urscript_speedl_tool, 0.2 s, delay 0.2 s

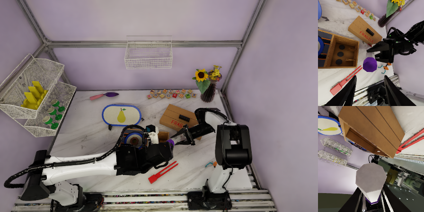R 81 718 366, -90 38 -21, 38 48 -79, 33. L 31 649 297, 46 64 62, 84 -53 -8, 55. Camera 881, 0 77 63, 100 0 0

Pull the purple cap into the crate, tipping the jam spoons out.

speedl(in_tool([0.000, 0.000, 0.000, 0.00, 0.00, 0.00]), a=5) # right
rq_move(200) # right
speedl(in_tool([0.008, -0.014, 0.092, 0.01, -0.01, 0.01]), a=5) # left
rq_move(101) # left
